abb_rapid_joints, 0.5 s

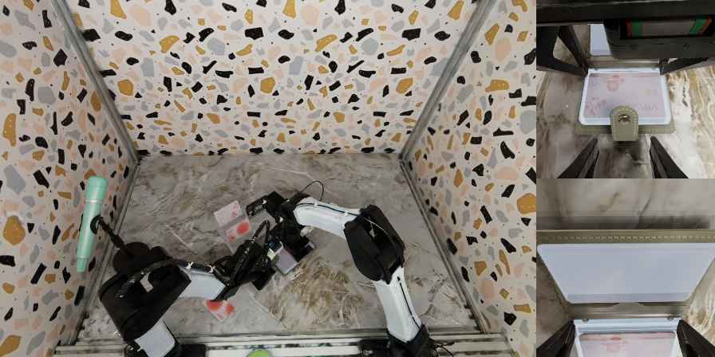R joints 42 127 93 -58 -1 91, 307 -37 19, -1 -2 -100, -77 -64 2, 90. L joints -46 94 29 21 2 2, 247 32 31, 46 -55 -69, -77 -64 0, 44. Camera -129 60 893, 65 -3 -76, -3 -100 2
T_ROB_R: MoveAbsJ [41.6,127.2,93.4,-58.0,-1.0,91.1], vmax, fine, tool0;
T_ROB_R: g_MoveTo 90.5;
T_ROB_L: MoveAbsJ [-46.2,94.4,29.1,20.9,2.2,2.0], vmax, fine, tool0;
T_ROB_L: g_MoveTo 43.8;

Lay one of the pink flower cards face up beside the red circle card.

T_ROB_R: MoveAbsJ [41.6,127.1,93.4,-58.1,-1.0,91.1], vmax, fine, tool0;
T_ROB_R: g_MoveTo 83.3;
T_ROB_L: MoveAbsJ [-46.2,94.4,29.0,21.0,2.2,1.9], vmax, fine, tool0;
T_ROB_L: g_MoveTo 44.6;
